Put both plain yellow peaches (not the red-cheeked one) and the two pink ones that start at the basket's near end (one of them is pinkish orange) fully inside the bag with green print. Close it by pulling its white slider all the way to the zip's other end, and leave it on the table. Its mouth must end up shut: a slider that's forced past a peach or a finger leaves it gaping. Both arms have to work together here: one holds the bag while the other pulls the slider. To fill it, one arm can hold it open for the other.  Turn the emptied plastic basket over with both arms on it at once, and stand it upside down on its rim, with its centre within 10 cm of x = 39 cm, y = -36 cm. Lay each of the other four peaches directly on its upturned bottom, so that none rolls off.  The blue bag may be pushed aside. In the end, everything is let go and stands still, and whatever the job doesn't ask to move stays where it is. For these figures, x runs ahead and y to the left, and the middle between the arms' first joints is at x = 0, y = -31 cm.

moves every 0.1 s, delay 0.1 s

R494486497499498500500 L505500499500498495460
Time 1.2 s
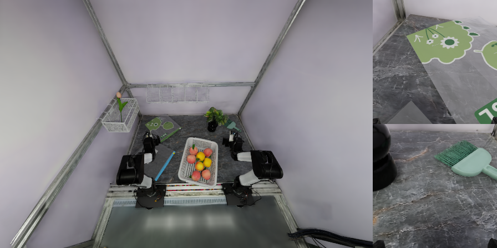C551 R594703378507546589600493495091 L421697374474538589596505526091

R489473494497497499500 L510501499500496491460
R485460492497496499500 L514500499501494487460
R479461486494491498500 L517498498502491483478
R478476475487488497500 L517495498502488480487
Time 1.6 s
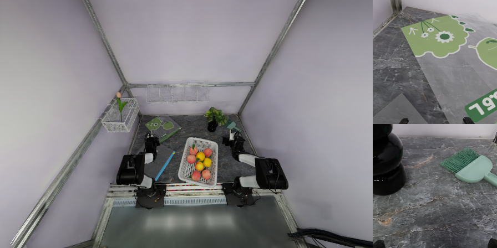C551 R590691377503544590600494499091 L426699373476542587596496529032

R475494465481484495500 L518492499503486477500
R472501460478482495500 L517491500504485476500
R469502458477480495500 L517493499503484476500
R469501457478479494500 L517495498502484476500
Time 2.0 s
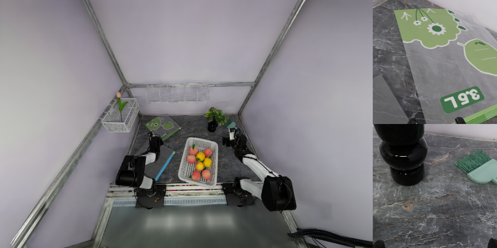C551 R583686367493557582598490515091 L434699373476547585589475538030

R469500456479479494500 L517494498502484475500
R470500455479479493500 L517493498503483475500
R470500454480478493500 L517494498503483475500
R471499454480478492500 L518494497503484476500
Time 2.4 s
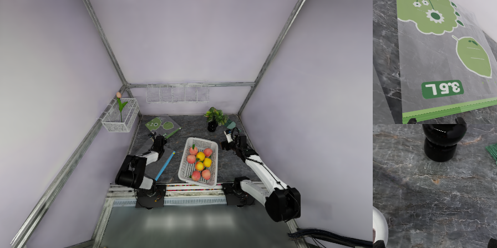C551 R575685358483569570594489533091 L440700372478551583577458547030

R472499453481479492500 L517495497502484476500
R472499453482479491500 L517495497502484476500
R474499453483480490500 L517495498502484476500
R477499453483480489500 L518496498502484476500
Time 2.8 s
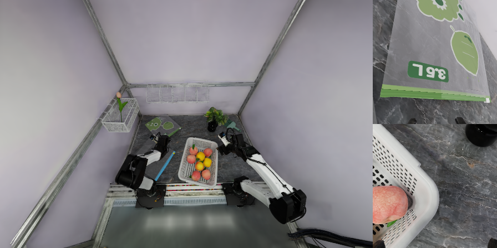C551 R563683344474582550581490558091 L448700371481556581556439556030

R479500455484481488500 L518497497501484476500
R481501456484482487500 L518499497501484476500
R482503456485482486500 L511500498500487483500
R483502457486483485500 L503501499499491490500
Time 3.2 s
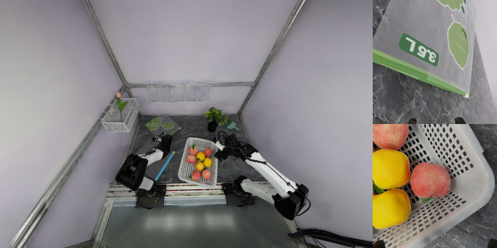C551 R554683333473590534567492574091 L455699370484558580536428559030

R484503458487484485500 L497502499499494496500
R484503459488485485500 L497500500499496499500
R485504460488486484500 L497500500499497500500
R485504461489486484500 L497500500499497501500
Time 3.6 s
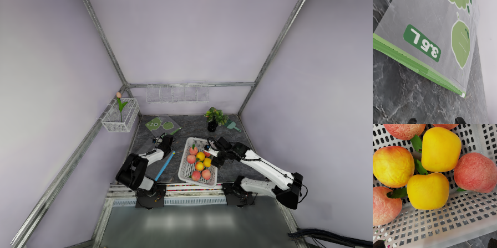C551 R545684320480596518547494588091 L455700370484559579528426561030

R494502473493492488500 L497499501
R496502476494493489500 L498499501
R497501478495493490500
R493501478495492489500
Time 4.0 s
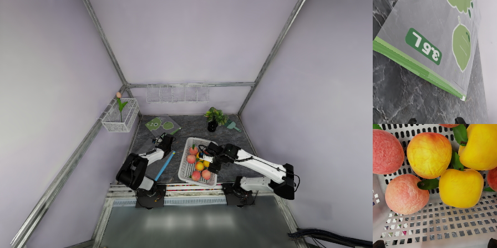C551 R540686310489599508534496594091 L455700370482560578527426562030

R496500484496495492500
R499499487496496492500
R500498488497497493500
R499499488497496493500
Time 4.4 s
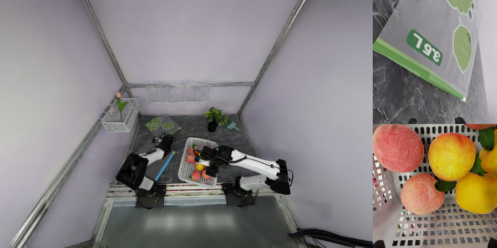C551 R536687306494600504526498597091 L455700370482560578527427562030

R500500488497496493500
R501499489497497494500
R501498490497497494500
R500498490497497494500
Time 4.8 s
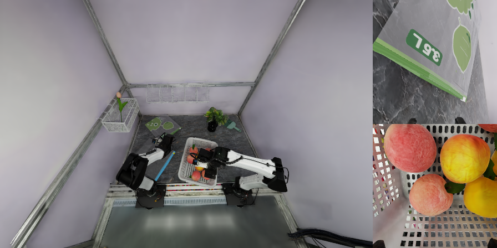C551 R534688303498600502521499598091 L455700370482560578527427562030

R501499490497497494500
R503498492498498495500
R505497494499500496500
R505496496499501497500
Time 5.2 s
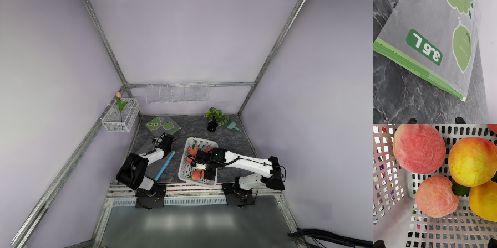C551 R533689301501600501517499598091 L455700370482560578527427562030

R505497497499501497500
R505496497499500497500
R505496497499500497500
R505497498
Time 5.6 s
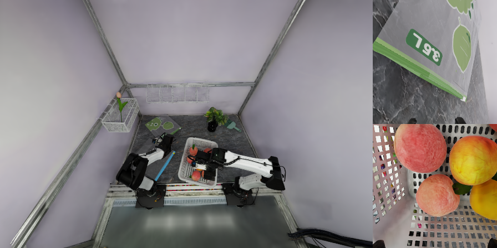C551 R533688300502600500518500598091 L455700370482560578527427562030

R504499498
R503501499
hold
hold
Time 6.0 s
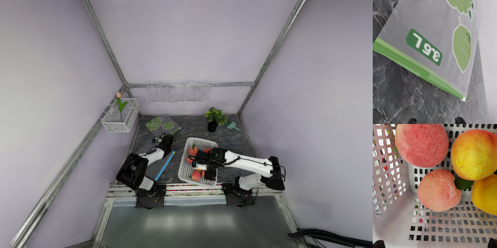C551 R534688300504600499518500598091 L455700370482560578527427562030

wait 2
R499512503 L505510509501497495500
R498524505 L510519517502493490500
R498536506 L515527524503489486500
R498542506 L516527527505486482500
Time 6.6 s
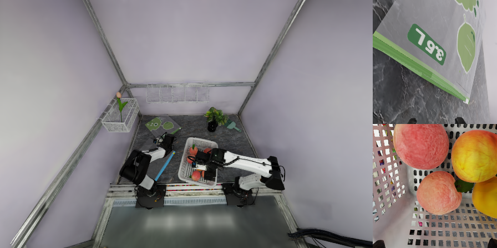C551 R535692300505600499518500598091 L457707373482562576522427565030

R496543507 L515522529508484481500
R495542507501499503500 L513519530509483480500
R494541506501499504500 L505513529508486484500
R494537505501499504500 L499506526506489487500
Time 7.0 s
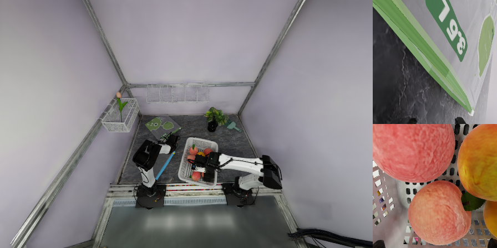C551 R535705300507600499518500598091 L463716382482562576502423563030

R494529505501499504500 L495500520505492491500
R494517504501499504500 L491498517503494494500
R495509504501499503500 L488501515502496496500
R497505503 L490503510500498497500
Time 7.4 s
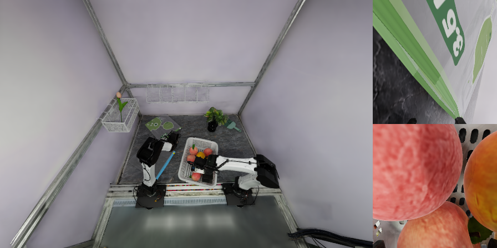C551 R534711301505600500518499598091 L463715388481560578495420560030

R500505502 L491504509
R501505501 L493504508
R502505501 L493504509
R503505501 L494505506
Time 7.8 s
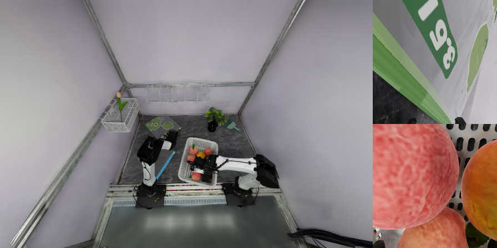C551 R533712301504600500517499598091 L460715391481559578493420559030

R503504500 L494505505
R501502500 L494504506
L493504507
L492504507
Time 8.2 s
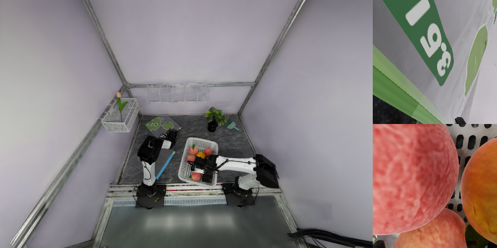C551 R534712302504600500517499599091 L460715393481559578492420559030

L494505504
L495506501
L496506500
L496506499
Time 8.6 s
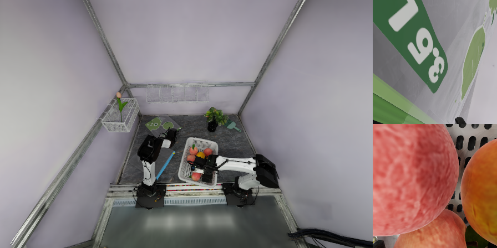C551 R534713302504600500517499599091 L459715395481559579492419559030

L496506499
L495506499
L496505499
L498504499
L499503499
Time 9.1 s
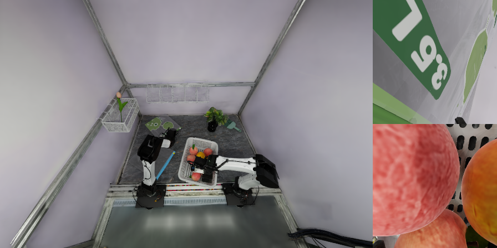C551 R534713301504600500517499599091 L458716395481560578492420559030

L500502499
L500502499
hold
hold
R501500500500501500461 L500500499500500501470
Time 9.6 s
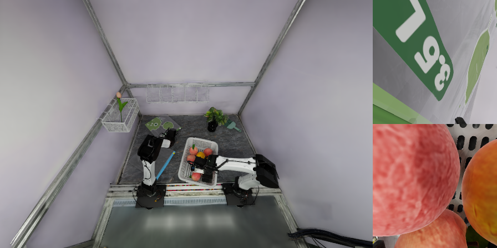C551 R534713301504600500517499599091 L458716395482560578492420560030

R501500500500501500461 L500500499500499501470
R500499500500500500480 L499500499500499501489
R500499500500500500486 L501506496497503503500
R500499500500500500486 L501507496496504503500
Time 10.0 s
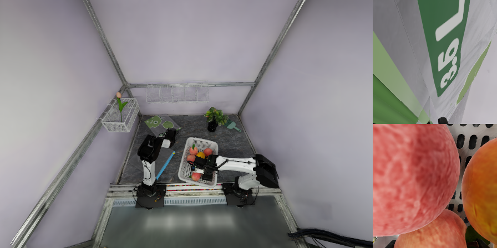C551 R534713301504600500517499599067 L457715395479557579488418556003

R500499500500500500486 L501507496496504503500
L502507496495504503498
L502506496495504503498
R500484500 L502505496495504503498
R500469500 L502504496495504504498
R499456500 L502503496495504504498
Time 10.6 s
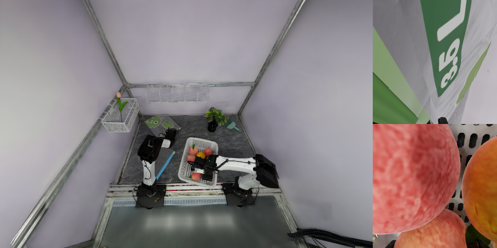C551 R534711301505600499517500599067 L457715395479557579488418556003

R499448500 L502502496495504504498
R502447499 L501501495495504504498
R505449498 L502500495496504504498
R506444499500500500490 L500489492493505500498
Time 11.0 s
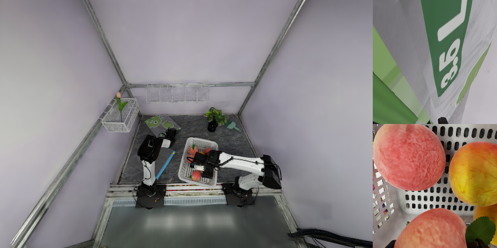C551 R532695302503600500517500599067 L457714396479558579488418556003

R505437501500501501490 L498478488491506497498
R497443512502502507490 L496466484488507493498
R491454521504503511490 L497462480487507490498
R487474527505504514490 L497462476485507488500
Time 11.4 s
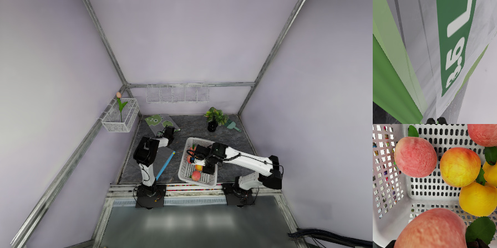C551 R529678306496600502521499598067 L455706393485564575486423563001

R482485529506503516490 L495460474486506487500
R481489523505501515490 L497468477489504488500
R476489524507500517490 L496468475489504487499
R474488525507500518490 L496469472488504486499
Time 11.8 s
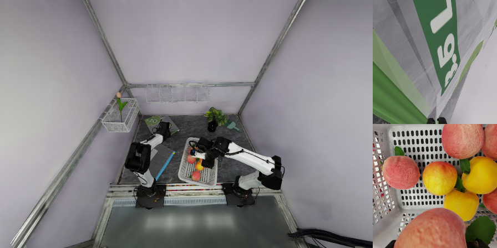C551 R527676313487599505526499597067 L452696388496573568482433572001

R474488525507500518490 L494467472489503486499
R474488527508501519490 L493460470491503486499
R473488527508501520490 L493459468490503485499
R473488527508501520490 L493461467490503485499
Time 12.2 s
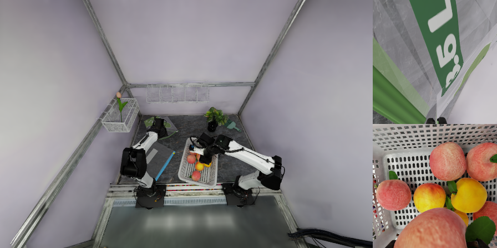C551 R522675321474596509529499596067 L448687382506580559475444579001

R471485529509501521490 L493461466489504485499
R470483530510501521490 L494462463489505485499
R471483528510501521490 L496464464489506486499
R468482533510502523490 L501474471492505490499
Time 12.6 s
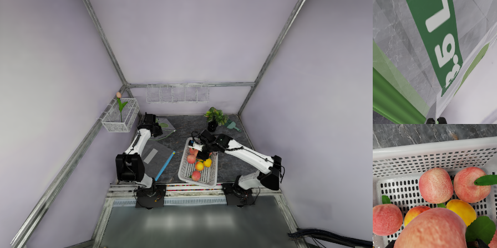C551 R517675328462591514533499594067 L442676375517584551469455584001

R465481537511503525490 L506484478495504493499
R462478541512504527490 L509491484498504496499
R460478543512504528490 L507491489500502497499
R459478544512504528490 L505489492502501498499
